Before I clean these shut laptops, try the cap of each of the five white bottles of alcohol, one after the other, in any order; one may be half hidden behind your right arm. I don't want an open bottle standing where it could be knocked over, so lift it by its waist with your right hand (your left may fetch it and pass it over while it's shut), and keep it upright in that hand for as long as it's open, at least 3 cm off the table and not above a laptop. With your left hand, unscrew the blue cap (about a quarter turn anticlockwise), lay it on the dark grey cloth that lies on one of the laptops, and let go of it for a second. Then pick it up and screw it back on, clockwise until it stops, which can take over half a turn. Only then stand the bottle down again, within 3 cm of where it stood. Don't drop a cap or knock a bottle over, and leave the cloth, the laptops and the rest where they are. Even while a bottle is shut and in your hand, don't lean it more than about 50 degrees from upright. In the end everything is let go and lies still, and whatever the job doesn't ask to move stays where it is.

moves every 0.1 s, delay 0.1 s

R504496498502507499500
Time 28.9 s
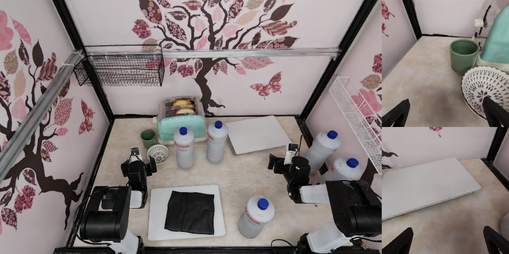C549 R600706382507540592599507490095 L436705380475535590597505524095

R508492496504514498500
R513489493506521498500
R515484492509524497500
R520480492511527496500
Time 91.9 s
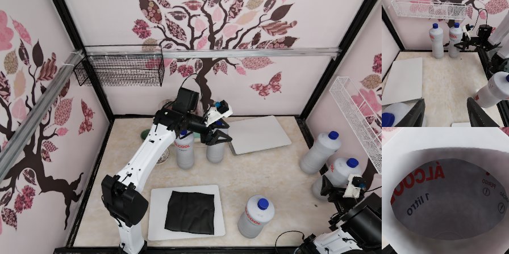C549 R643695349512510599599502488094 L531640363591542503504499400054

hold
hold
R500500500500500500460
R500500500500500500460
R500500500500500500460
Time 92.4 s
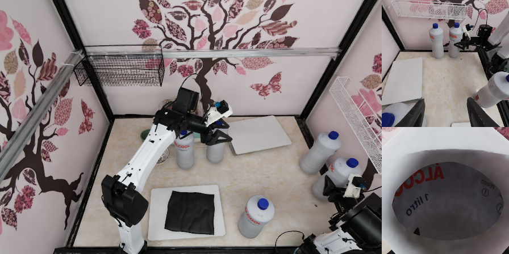C549 R643695349512510599599502488077 L531640363591542503504499400054

R500500500500500500460
R500500500500500500460
hold
R501486501503500495490
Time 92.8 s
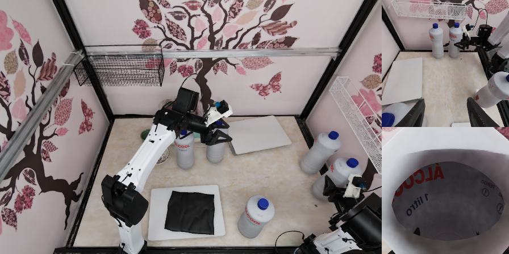C549 R643695349512510599599502488077 L531640363591542503504499400054

R502472502505499491490
R503462503507499488490
R503453504509498484490
R504449504510498482490
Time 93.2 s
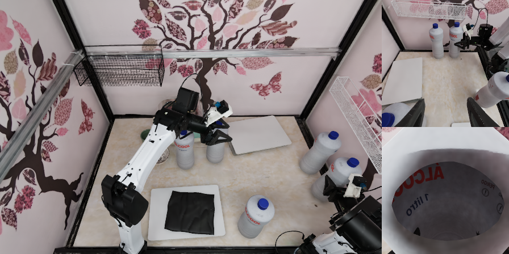C549 R642692348513510599599502487077 L531640363591542503504499400054

R504448504510498482490
R500451503509497484490
R497455502508496486490
R491458501507493488490
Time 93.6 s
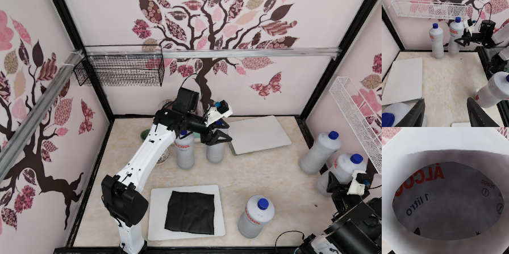C549 R643685348513506599599497487077 L531640363591542503504499400054

R487460501506491489490
R483462500505489489490
R481463500505489489490
R475465501505486490490
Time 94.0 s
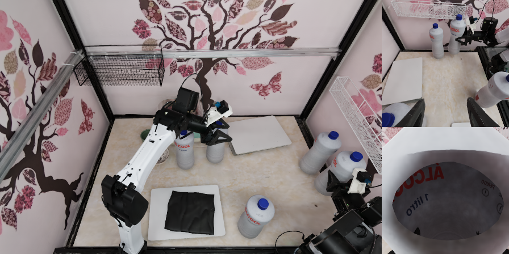C549 R638681348507506600600498494077 L531640363591542503504499400054

R470467502505483490490
R461470507504478490490
R455472511504475490490
R463473510505479490490
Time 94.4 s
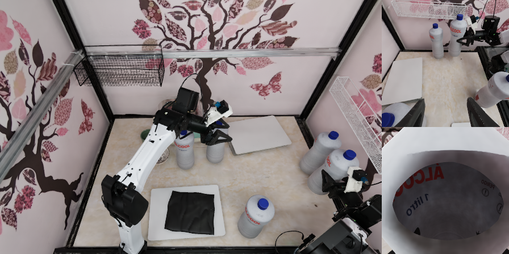C549 R628679349491508599600500509077 L531640363591542503504499400054

R463476511505479491490
R463477512506478491490
R468476511507481490490
R465475511508479491490
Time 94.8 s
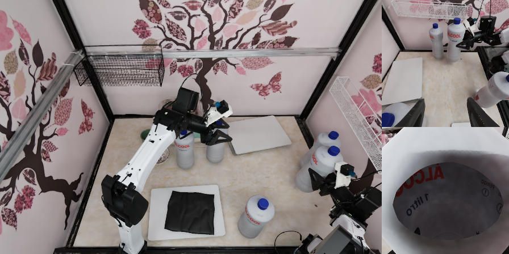C549 R616679352471510595596503529077 L531640363591542503504499400054

R463477511508478492490
R467476510508480492490
R464476509509479492490
R462476509509478493490
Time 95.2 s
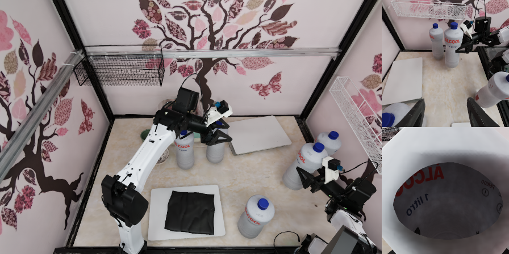C549 R606680355455511589589505544077 L531640363591542503504499400054

R467476508509480493490
R464477508509479494490
R462477507510478495490
R467477507510480495490
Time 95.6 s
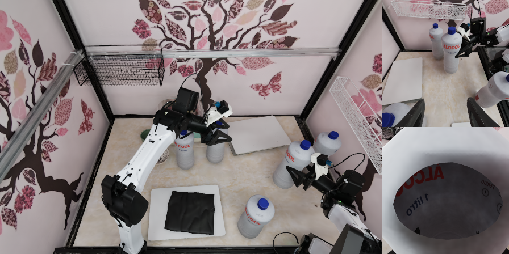C549 R594680358440512579580507560077 L531640363591542503504499400054

R463477506510479495490
R462476506511478496490
R465475506512480496490
R462477506511479497490
